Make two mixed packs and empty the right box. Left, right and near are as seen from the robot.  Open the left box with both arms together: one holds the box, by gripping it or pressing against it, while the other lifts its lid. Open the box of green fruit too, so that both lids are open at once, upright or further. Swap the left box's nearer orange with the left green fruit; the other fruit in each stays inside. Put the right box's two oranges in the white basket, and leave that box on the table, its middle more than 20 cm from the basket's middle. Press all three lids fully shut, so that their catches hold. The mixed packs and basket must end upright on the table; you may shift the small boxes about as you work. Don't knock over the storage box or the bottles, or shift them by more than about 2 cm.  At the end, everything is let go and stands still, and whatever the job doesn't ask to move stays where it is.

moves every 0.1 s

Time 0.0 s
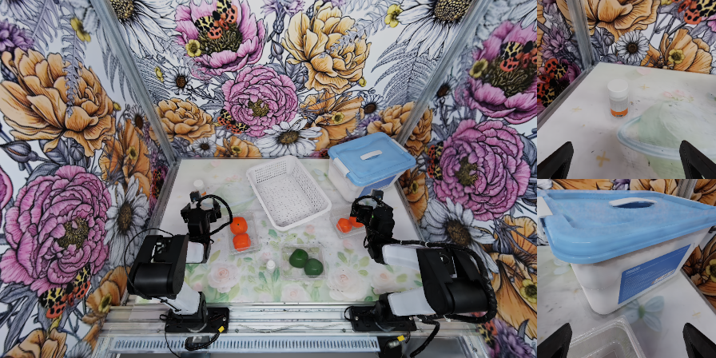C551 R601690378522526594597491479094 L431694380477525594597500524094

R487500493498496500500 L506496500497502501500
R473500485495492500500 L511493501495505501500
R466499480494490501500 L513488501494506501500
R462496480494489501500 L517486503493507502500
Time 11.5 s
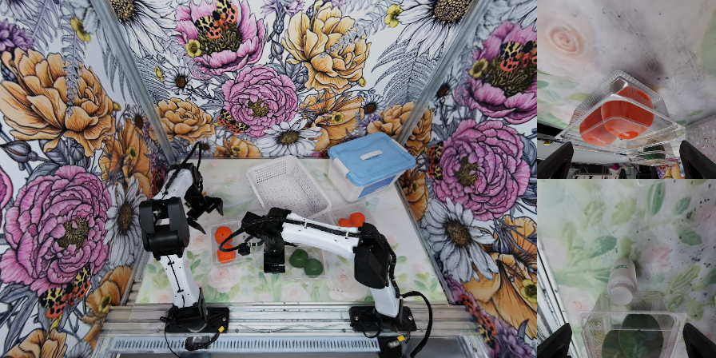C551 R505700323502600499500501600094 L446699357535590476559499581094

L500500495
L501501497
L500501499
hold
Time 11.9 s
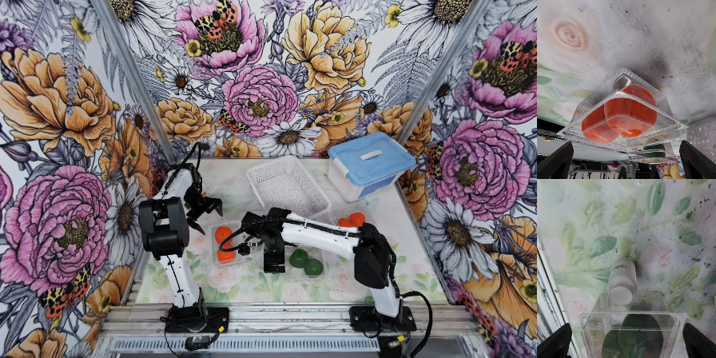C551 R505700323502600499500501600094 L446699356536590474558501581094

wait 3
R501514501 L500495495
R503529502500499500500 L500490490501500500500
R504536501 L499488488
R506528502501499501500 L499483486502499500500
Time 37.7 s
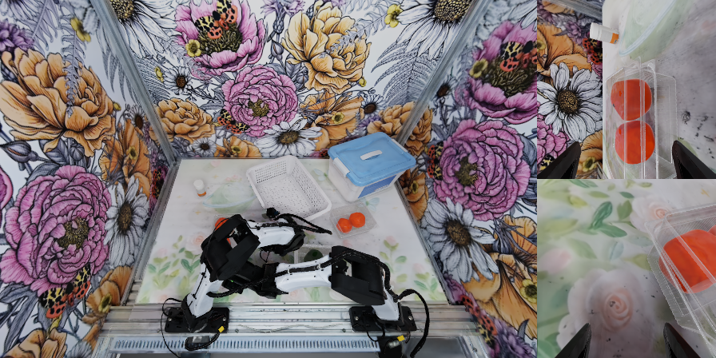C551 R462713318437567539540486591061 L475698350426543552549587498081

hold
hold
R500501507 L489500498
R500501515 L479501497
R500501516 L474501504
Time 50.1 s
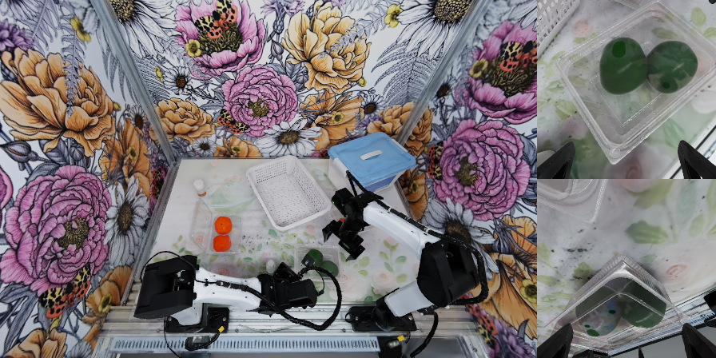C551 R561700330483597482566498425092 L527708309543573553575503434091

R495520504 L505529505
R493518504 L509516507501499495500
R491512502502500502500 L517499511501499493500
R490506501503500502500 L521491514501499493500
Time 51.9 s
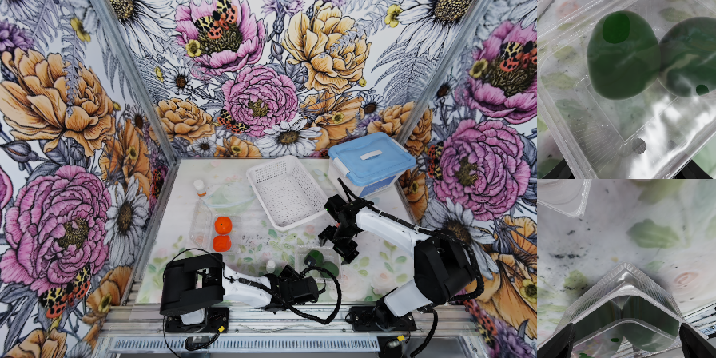C551 R558707329487597482566495425088 L530716313542574552575504434070

R486498501488500497500 L519484504501500491494
R486497499487501495500 L520483503501500490500
R486498497486502495500 L520483503501501490500
R486499497486503495500 L520483502501501490500
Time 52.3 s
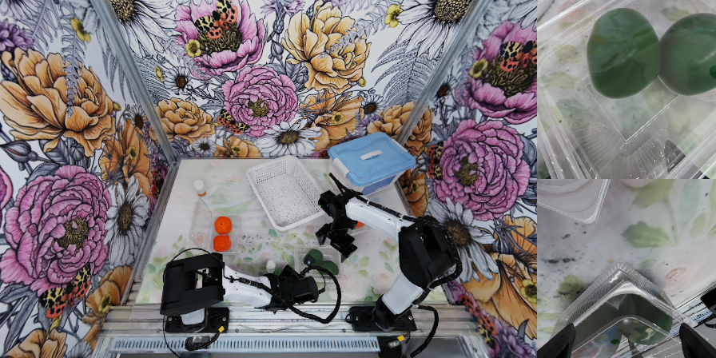C551 R558705330497596471567481428088 L530716313541575552575504434067

R486500496487503496500 L520483502501501490500
R485501496488504497500 L520483502501501490500
R485503495491505499500 L520483502501501490500
R484504496494505502500 L520483502501501490500
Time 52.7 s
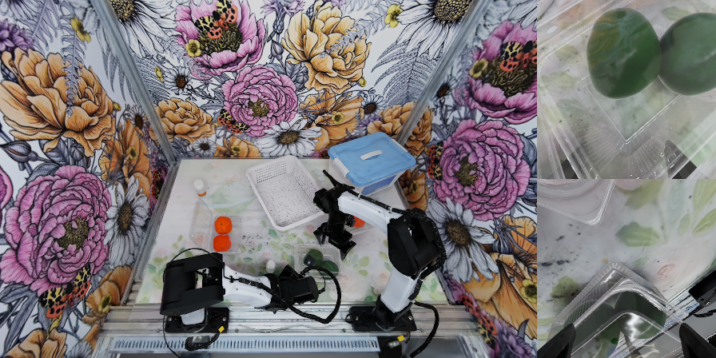C551 R558704331503593465566471431088 L529716313541575552575504434067

R484505495495506503500 L520483502501501490500
R484505495495506503500 L520483502501501490500
R493502497495505501500 L513486502501500492500
R500500498495505499500 L508488502502499494500
R501500498495505498500 L507488502502499495500
R503497501495505499504 L504486499502499494500
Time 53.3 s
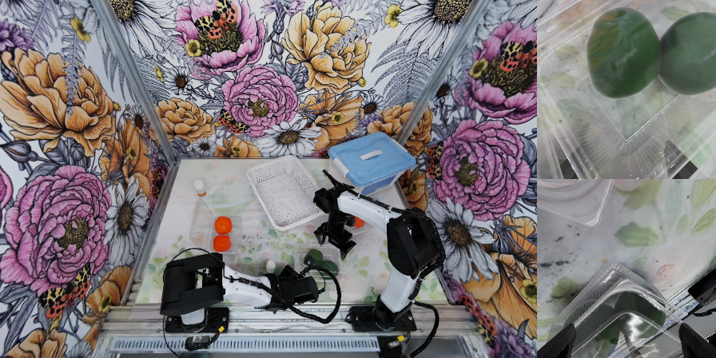C551 R559704331504593464565470430088 L529716313541575552575504434067

R504494504496504499500 L502484497502499493500
R505492506496504499500 L499482496502499493500
R505492503496503499500 L499484497502499494500
R508493501498502500500 L496487496502499496505
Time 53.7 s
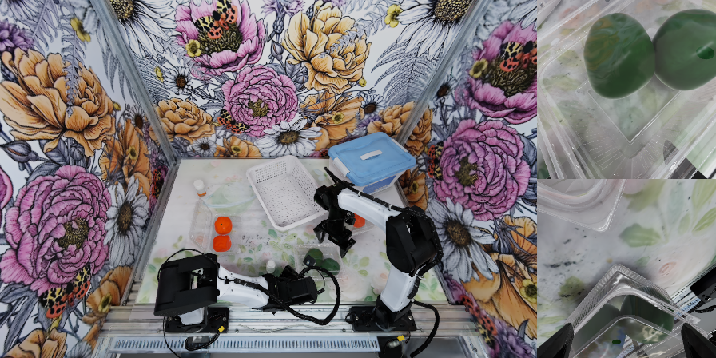C551 R558703333502593463564471429092 L530714312545573552575501434066

R509493499500501501500 L493491496502498498505
R510492499501500503500 L490491494
R511491499503500503500 L488492495
R511491500504499503500 L485494497502497501500
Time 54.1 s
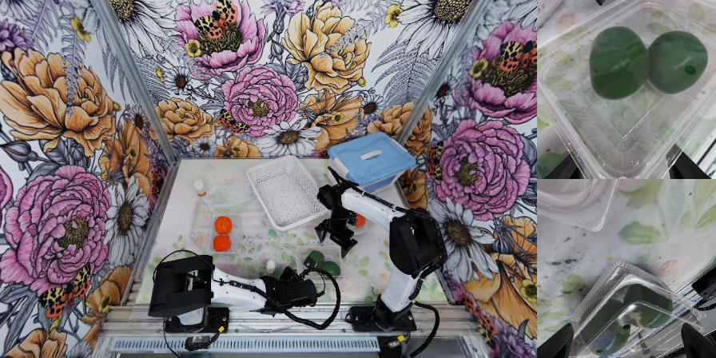C551 R559702333497593464563474427092 L531711310548571551574498433070

R511493501503499501500 L484498500502497503500
R511496501 L483501501502497504500
R511497501 L483503501502497505500
R511497500501498498500 L483504501502497505500
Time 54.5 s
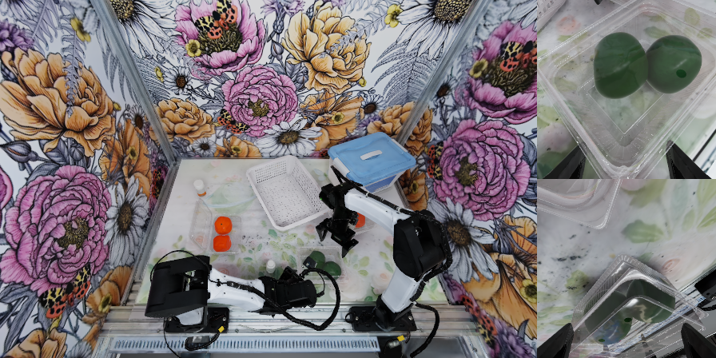C551 R558701333494594466564477426092 L531710309549570551574497433070

R511497499501498497500 L484504502502497505500
R511497499501498497500 L484504502502497505500
R510497500 L486503502501497504500
R509498499 L491502501501498503500
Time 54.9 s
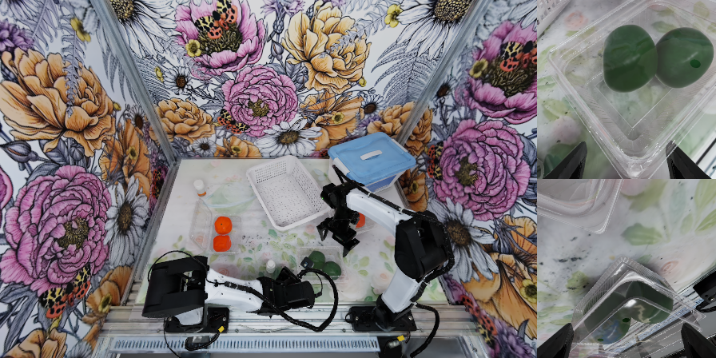C551 R560701334494594467564478427092 L528711310546571553575500434070

R507499498 L495501501
R504499497 L498501500
R502499497
R501499498
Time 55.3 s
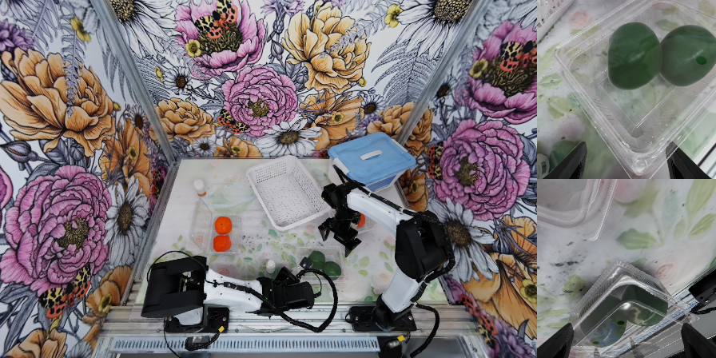C551 R561701333497594467565477427092 L527711310545571554576502435070

hold
hold
hold
hold
R510498500499503500500 L499495497503501508500
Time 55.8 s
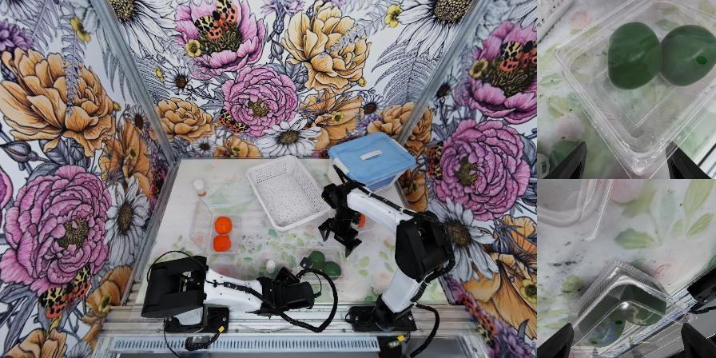C551 R561701333497594467564476427092 L527711310544572554576502435070

R521496499499505500500 L499490493507501515500
R530495499499507500500 L501483492510502521500
R533495499500507500500 L501481493512503523500
R532497500500506500500 L494487495513503527505
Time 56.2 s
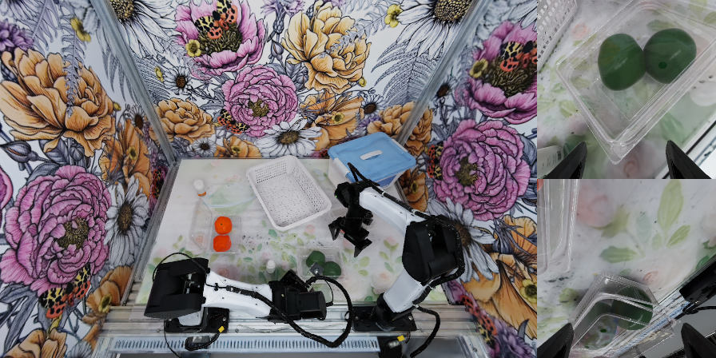C551 R570699333494594467558476422092 L529704306536573559572519433071

R531499501500506501500 L489491495513503529505
R531502502500505501500 L492492495513504529500
R530504502500505500500 L495492495513505528500
R529508502499505500500 L499493495514506528500
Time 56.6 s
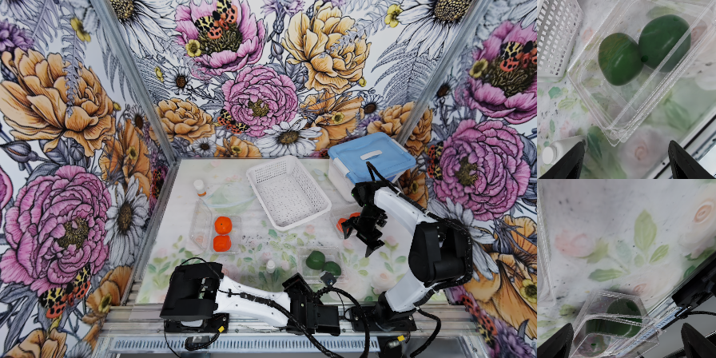C551 R581699333490594467551476417092 L530701302521573565561542433074

R528511502498505499500 L501494494514507528500
R519508503 L504496494514508528505
R510504505502500500500 L505497494514508528505
R502503505 L507498495514508528500
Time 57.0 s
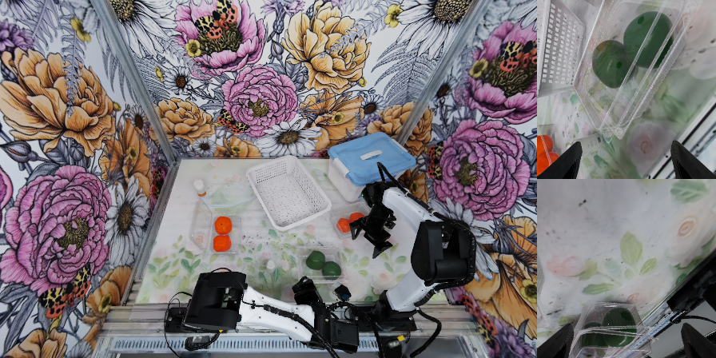C551 R587700333489594467547475415092 L534700299511568573544562435078

R500503505 L507498496515509528500
R500503505 L506498499515509528500
R500503505 L505498501515510529500
R500503505 L504497506515510529500
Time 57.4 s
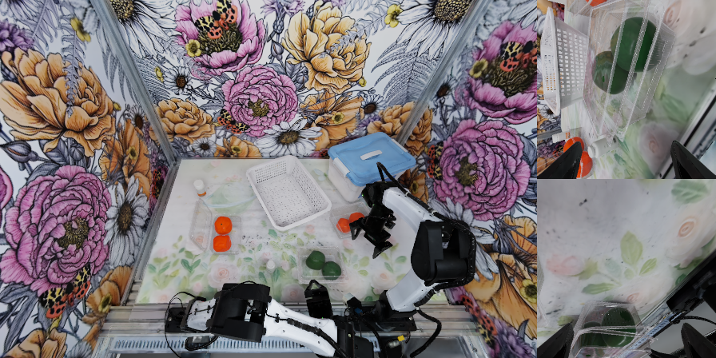C551 R587700333489594467548475416092 L538700297503560580522578441079

R500503505 L503497510516511529500
R500502504 L499496514512508522500
R500502503 L497496514508506516500
R500501502 L496496514505503510500
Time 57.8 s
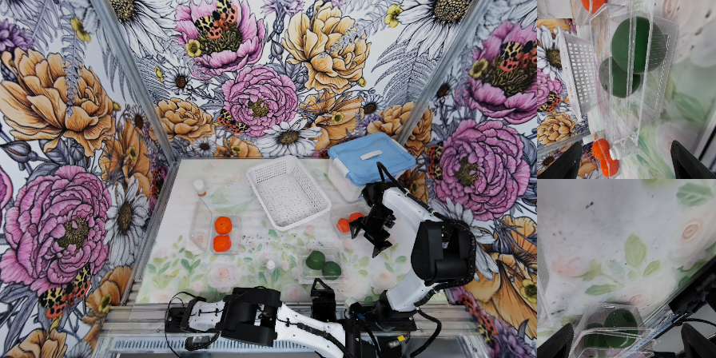C551 R587700334489594468548477415092 L539699299500552585504585448079

R500501501 L496497514504502507500
L495497515503501505500
L496496515502500503500
L498494512
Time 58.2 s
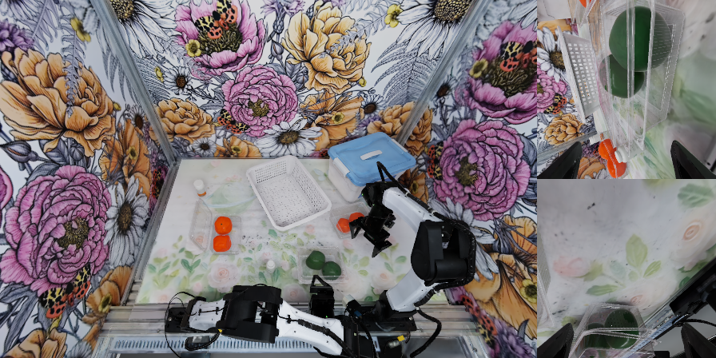C551 R587700334489594469548477415092 L538700302498551586499586449079

L500492509
L500492506
L499493505
L499493505
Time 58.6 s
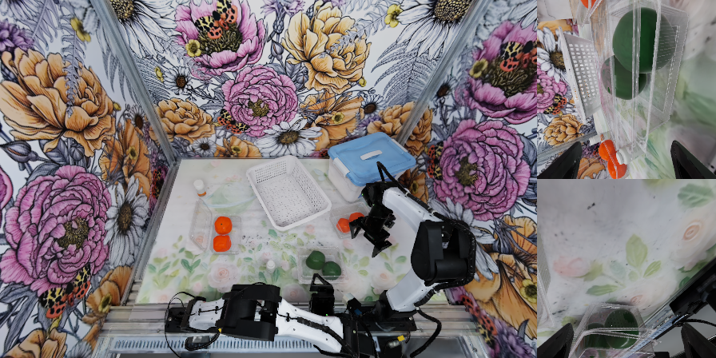C551 R587700334489594469548477415092 L538700302498551586500586449079

L499493505
L498494505
L498496504
L499498502
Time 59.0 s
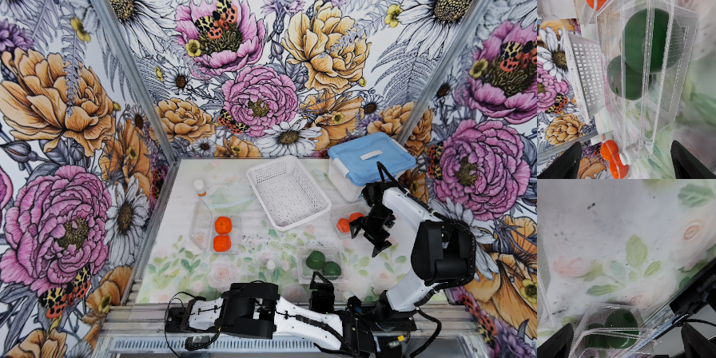C551 R587700334489594469548477415092 L538698304499550586500586450079

hold
hold
hold
hold
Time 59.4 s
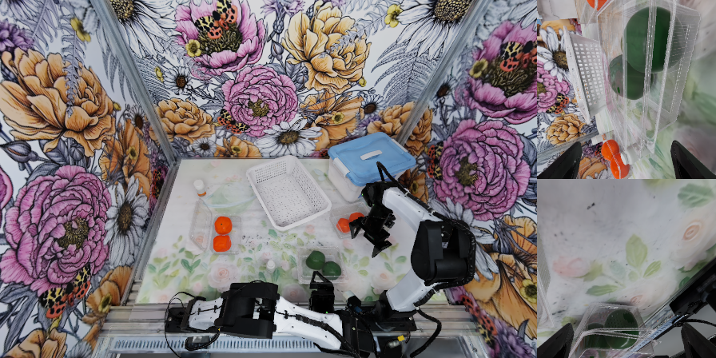C551 R587701334489594468548477415092 L538698304498550587500587450079

hold
hold
R498502492500498501500 L498501509
R495504484501496502500 L497501519
R494502482503492505500 L498501526
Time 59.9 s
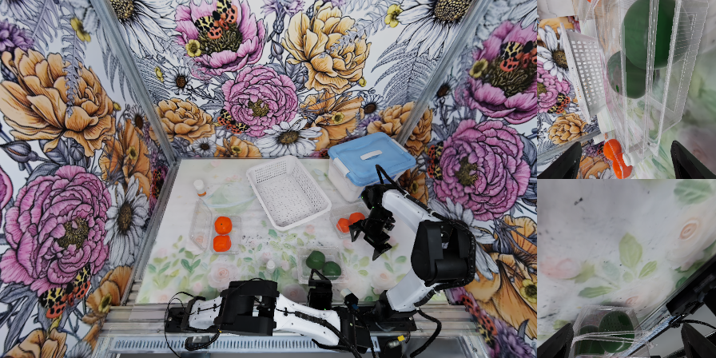C551 R587702330489593466549475417092 L536699307496550587497587450079

R494497487507489507500 L502498527
R494490496512486509500 L508489518500502497500
R495487498514484510500 L510482509500502496500
R497486498513481511500 L510471508500502496500
